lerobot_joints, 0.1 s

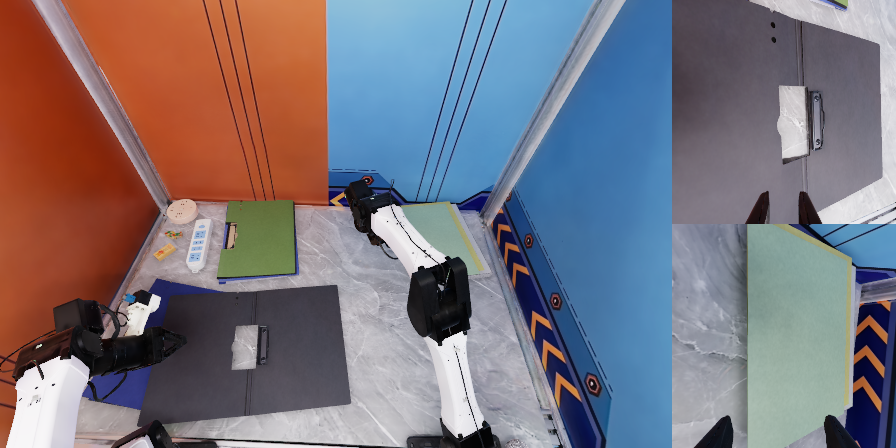R joints 21 133 124 -64 41 -1, 517 -230 142, 44 -55 -71, 10 -76 64, 52. L joints 28 58 45 -66 39 15, 202 290 147, 44 -49 -75, 1 -84 55, 17. Camera -56 -40 835, 65 -2 -76, -2 -100 1
{"right_j1.pos": 20.6, "right_j2.pos": 133.3, "right_j3.pos": 123.5, "right_j4.pos": -63.9, "right_j5.pos": 41.2, "right_j6.pos": -1.0, "right_grip.pos": 55, "left_j1.pos": 28.2, "left_j2.pos": 57.8, "left_j3.pos": 45.1, "left_j4.pos": -66.1, "left_j5.pos": 39.3, "left_j6.pos": 15.4, "left_grip.pos": 18}

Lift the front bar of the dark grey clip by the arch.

{"right_j1.pos": 22.0, "right_j2.pos": 138.9, "right_j3.pos": 125.9, "right_j4.pos": -59.8, "right_j5.pos": 52.9, "right_j6.pos": -4.9, "right_grip.pos": 55, "left_j1.pos": 9.8, "left_j2.pos": 56.4, "left_j3.pos": 44.2, "left_j4.pos": -58.2, "left_j5.pos": 24.9, "left_j6.pos": -6.5, "left_grip.pos": 17}
